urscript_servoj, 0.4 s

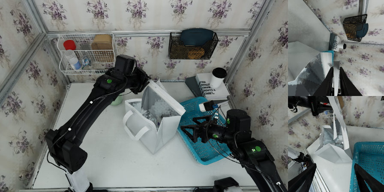R joints 10 44 50 -37 -35 5, 218 -159 283, 58 70 -40, 61 -71 -35, 88. L joints -31 102 110 -40 15 -77, 413 11 350, 59 -62 -51, 28 -43 86, 12. Camera -145 35 886, 65 -1 -76, -1 -100 0
servoj([0.1790, 0.7657, 0.8724, -0.6455, -0.6080, 0.0828]) # right
rq_move(0) # right
servoj([-0.5410, 1.7792, 1.9243, -0.7016, 0.2558, -1.3421]) # left
rq_move(219) # left

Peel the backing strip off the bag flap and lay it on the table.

servoj([-0.5345, 1.7797, 1.9202, -0.7091, 0.2600, -1.3388]) # left
rq_move(229) # left
